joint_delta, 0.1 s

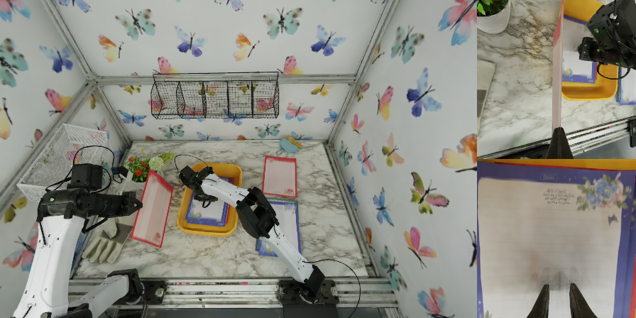R joints 51 145 127 -62 18 52, 373 68 36, 34 -6 -94, -7 -100 4, 23. L joints 6 61 74 -79 23 0, 208 263 270, 42 -33 -85, -6 -94 34, 1. Camera -120 -65 901, 63 0 -77, -1 -100 -1

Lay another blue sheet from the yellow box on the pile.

R501507472519524507501 L500500500500500500499
